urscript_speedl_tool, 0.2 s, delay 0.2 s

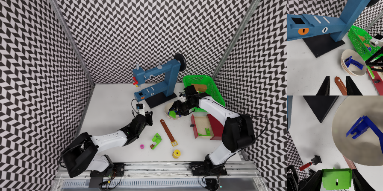R 199 746 455, -55 83 14, 81 56 -17, 55. L 26 713 424, 44 32 84, 85 -45 -27, 25. Camera 884, -1 78 63, 100 2 0

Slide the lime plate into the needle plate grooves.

speedl(in_tool([0.001, -0.061, 0.039, 0.18, -0.05, 0.07]), a=5) # right
rq_move(216) # right
speedl(in_tool([-0.025, 0.024, 0.003, 0.09, 0.07, -0.22]), a=5) # left
rq_move(187) # left
